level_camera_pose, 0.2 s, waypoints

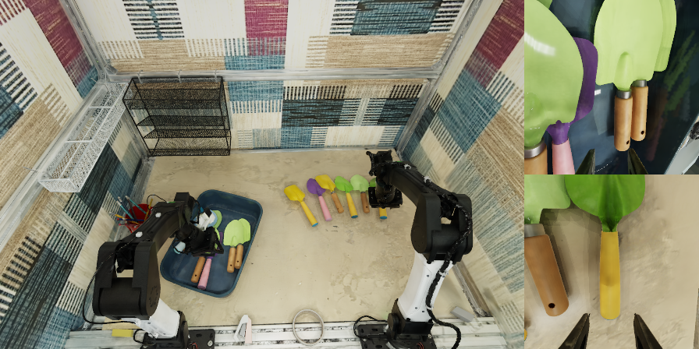R 430 815 528, 32 94 12, 94 -30 -18, 41. L -156 811 356, 51 86 -5, 86 -51 2, 30. Camera 876, -1 77 64, 100 1 0
R608704382532594512594470482041 L461703339551586495586449502030

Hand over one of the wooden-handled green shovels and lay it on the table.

R607700383531594514594471483042 L465705340557582497582443499030
